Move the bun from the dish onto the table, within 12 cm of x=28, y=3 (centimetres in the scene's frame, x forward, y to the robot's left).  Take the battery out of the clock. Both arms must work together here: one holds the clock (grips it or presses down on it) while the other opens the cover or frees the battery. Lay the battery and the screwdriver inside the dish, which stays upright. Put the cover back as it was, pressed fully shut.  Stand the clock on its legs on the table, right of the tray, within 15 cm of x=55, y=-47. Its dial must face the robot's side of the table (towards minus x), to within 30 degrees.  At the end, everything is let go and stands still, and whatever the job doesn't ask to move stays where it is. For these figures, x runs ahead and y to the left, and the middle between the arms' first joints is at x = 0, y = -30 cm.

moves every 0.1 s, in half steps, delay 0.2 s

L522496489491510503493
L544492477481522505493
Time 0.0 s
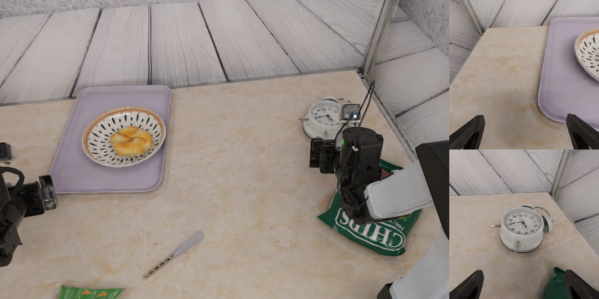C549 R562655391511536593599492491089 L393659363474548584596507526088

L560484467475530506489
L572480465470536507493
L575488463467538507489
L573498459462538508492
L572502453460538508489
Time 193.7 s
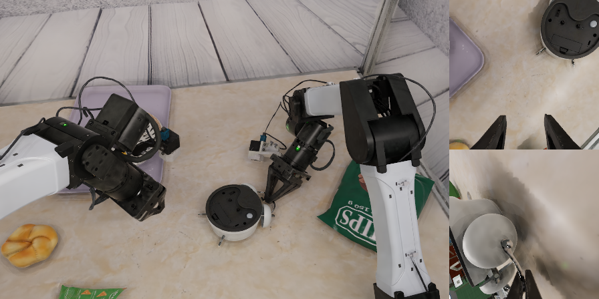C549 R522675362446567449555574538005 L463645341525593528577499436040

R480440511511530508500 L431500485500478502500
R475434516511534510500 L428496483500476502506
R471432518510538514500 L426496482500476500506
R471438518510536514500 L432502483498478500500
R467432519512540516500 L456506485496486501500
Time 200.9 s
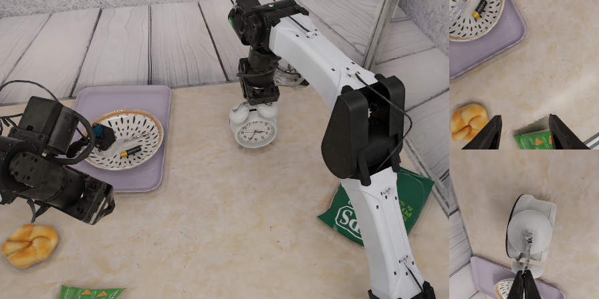C549 R514641407495596528517529406004 L442640338518591536590500455050

R499502504
hold
hold
R500498502500500500514
R499496504500500500506
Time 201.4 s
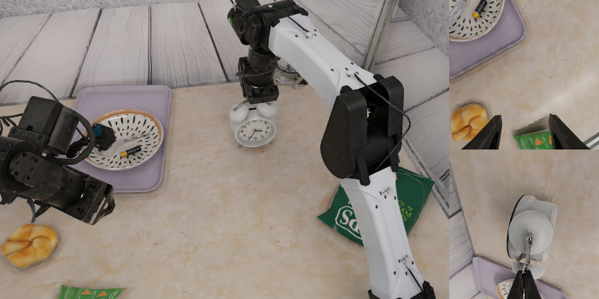C549 R514641407495595530517530406004 L442640338518591536590500455050

R500492502500500500510
R500486498500498500505
R503486494498498500514
R503486492498498500510
R504478490500498500507
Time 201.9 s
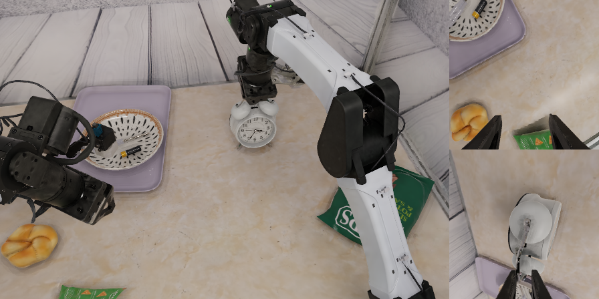C549 R513641410495595531517532407020 L442640338518591536590500455050

R506468487504498501500
R506454485510498502500
R505440483516498502500
R507422481519498505500
R504402485527498506500
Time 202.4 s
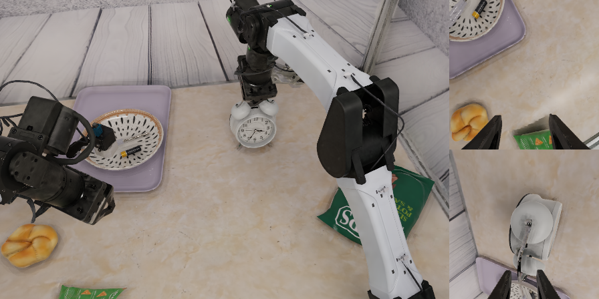C549 R514642409496595531517531407029 L442640338518591536590500455050

R501398484529498509500
R501406482527498506500
R510424461521498505500
R523438441517498505500
R532448424515498504500
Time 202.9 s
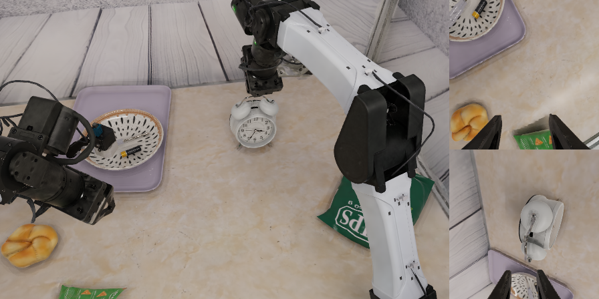C549 R515632407494591542516542411029 L442640338518591536590500455050

R532444428517498507500
R523446441517498507500
R512454463515498506500
R509466469511498506500
R509472467509498506500
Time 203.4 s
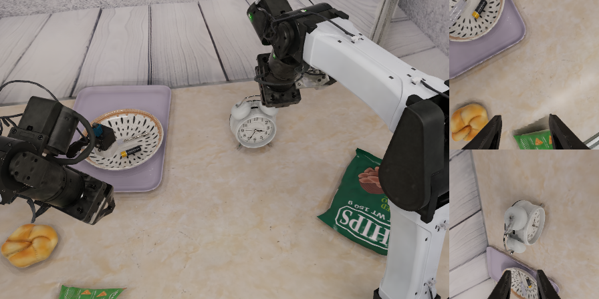C549 R522628395495589545516545412029 L442640338518591536590500455050

R512474461508498503500
R512466463509498506500
R509464469509498506500
R507468471507498505500
R507472471508498503500
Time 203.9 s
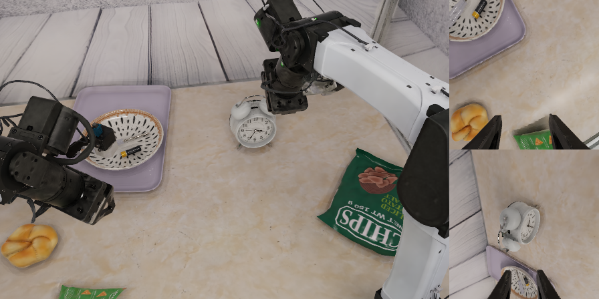C549 R524627391494588547515547413029 L442640338518591536590500455050

R509474469508498503500
R509472471508498503500
R505470479507498505500
R502472484507498505500
R501476484506498503500
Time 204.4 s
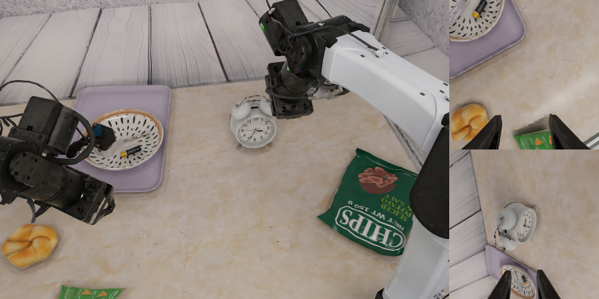C549 R526627387494588548515548414029 L442640338518591536590500455050

R501478484506498503500
R501476484506498503500
R501476484506498503500
R501476484506498503500
R502476484506498503500
R502476484505498505500
R502478488503498505500
R500484490
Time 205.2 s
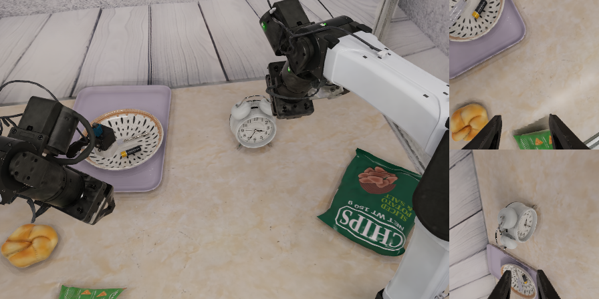C549 R526626387493587549515549414029 L442640338518591536590500455050

R500488490
R499488492
R500488490
R500488490
R500488490
R500488490
R500488490
R499488492
R499490492
R499498494
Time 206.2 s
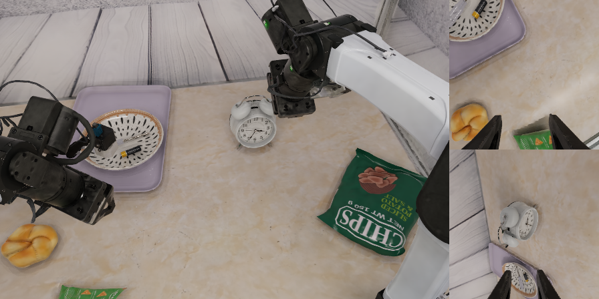C549 R526624387493586550515551415029 L442640338518591536590500455050

R499502494
R499502494
R499502494
R499502494
R499502494
R499502494
R499502496
R499502496
hold
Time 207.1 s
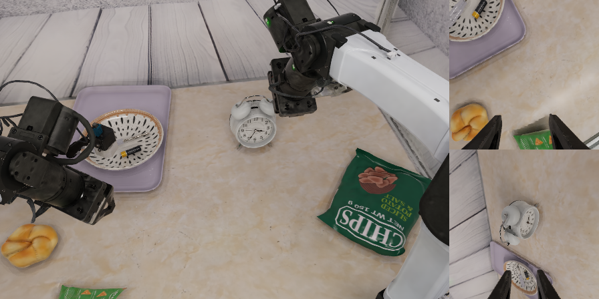C549 R526623386492586550515551415029 L442640338518591536590500455050

hold
hold
hold
hold
hold
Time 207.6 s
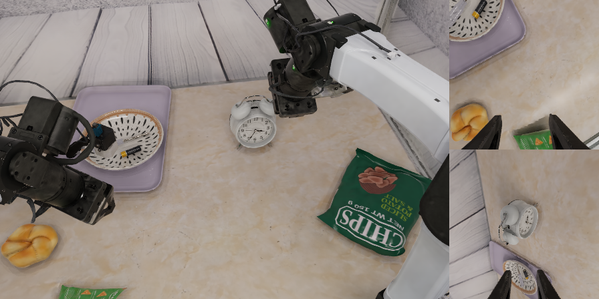C549 R526623386492586550515551415029 L442640338518591536590500455050

done
